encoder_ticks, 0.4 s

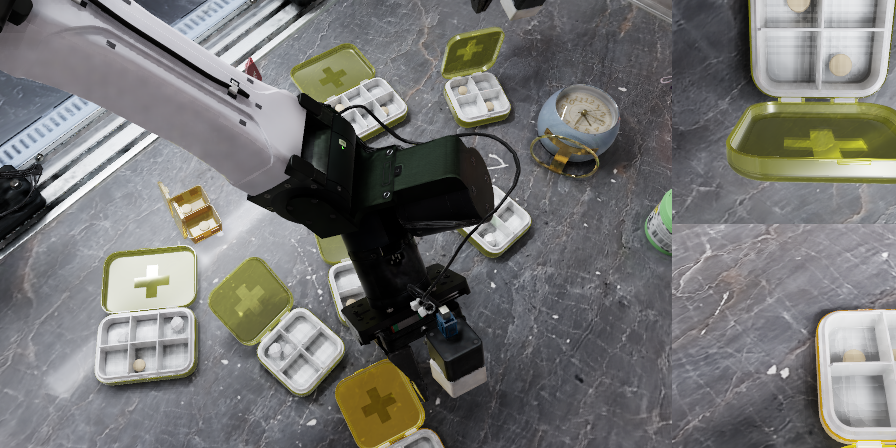R joints 37 128 83 -10 41 47, 475 -79 46, 74 -26 -62, -37 -93 -5, 26. L joints 1 77 49 -54 3 33, 244 299 90, 15 -6 -99, -53 -85 -3, 4. Camera 484 -221 569, -31 34 -89, 74 67 0
2474,3502,2992,1930,2516,2587,26,2061,2921,2608,1433,2079,2422,4

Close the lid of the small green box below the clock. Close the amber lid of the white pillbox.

2474,3502,2992,1930,2516,2588,26,2060,2927,2607,1423,2089,2426,4
